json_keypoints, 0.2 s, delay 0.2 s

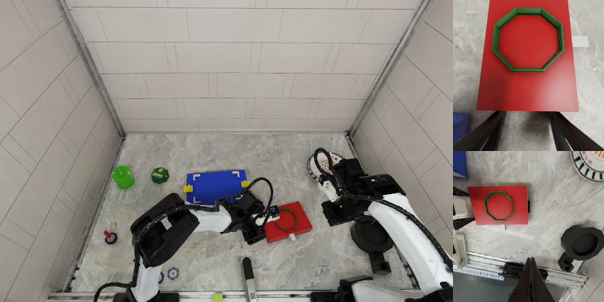R 213 -270 173, 17 4 -98, 26 -97 0, 0. L 243 -66 16, 15 -55 -82, -97 -26 0, 65. Camera -122 66 886, 65 -1 -76, -1 -100 1
{"right": {"points": [192.3, -275.0, 291.2, 210.0, -260.4, 173.0, 215.1, -279.7, 173.1]}, "left": {"points": [224.6, 0.1, 114.8, 202.0, -77.2, 16.3, 284.1, -54.9, 16.7]}}

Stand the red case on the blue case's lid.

{"right": {"points": [192.1, -274.8, 291.2, 209.8, -260.4, 173.0, 214.9, -279.8, 173.1]}, "left": {"points": [224.6, 0.0, 114.9, 219.3, -72.6, 16.4, 267.0, -59.5, 16.6]}}
